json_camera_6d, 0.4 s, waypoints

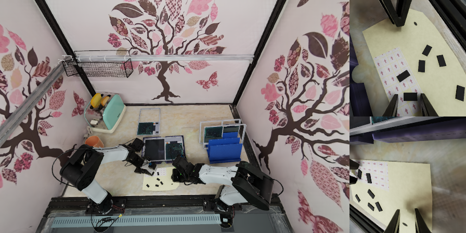R -5 357 837, -49 44 75, 87 24 43, 19. L -139 333 860, 62 66 41, -38 72 -58, 29. Camera 892, -1 -64 -77
{"right": {"position": [-0.005, 0.357, 0.837], "rotation": [-0.015, -0.865, 0.502, 0.871, 0.235, 0.432], "gripper": 0.019}, "left": {"position": [-0.139, 0.333, 0.860], "rotation": [0.685, -0.206, -0.699, -0.379, 0.718, -0.583], "gripper": 0.029}}

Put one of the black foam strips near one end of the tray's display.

{"right": {"position": [-0.009, 0.355, 0.841], "rotation": [-0.011, -0.871, 0.491, 0.862, 0.240, 0.446], "gripper": 0.018}, "left": {"position": [-0.140, 0.338, 0.864], "rotation": [0.694, -0.213, -0.688, -0.387, 0.695, -0.606], "gripper": 0.029}}
